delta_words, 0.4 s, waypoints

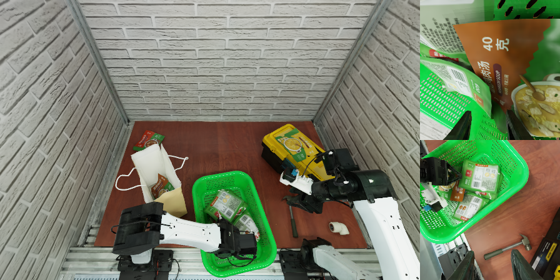R 271 629 269, -49 85 22, 42 1 91, 40. L 34 823 236, -2 80 60, -62 46 -64, 38. Camera 883, 0 78 63, 100 0 0

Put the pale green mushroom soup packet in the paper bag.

R right 0 tipaway 0 close 1 L right 6 down 14 away 15 ccw 1 tipright 1 close 1
